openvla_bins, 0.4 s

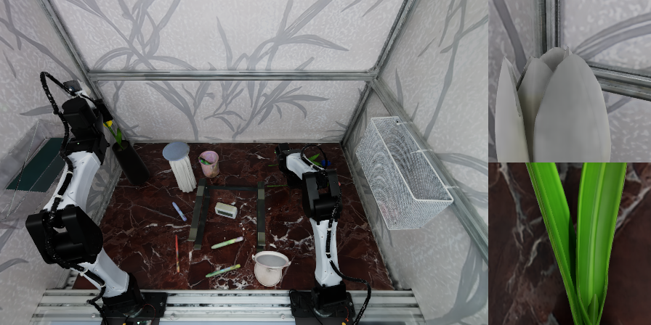R 251 90 1043, 47 41 78, 7 87 -50, 49. L -512 -205 772, -41 -68 60, 91 -35 22, 0. Camera 885, 0 -64 -77

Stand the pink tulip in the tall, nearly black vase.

128 130 129 128 128 127 129 122 166 170 132 114 80 0
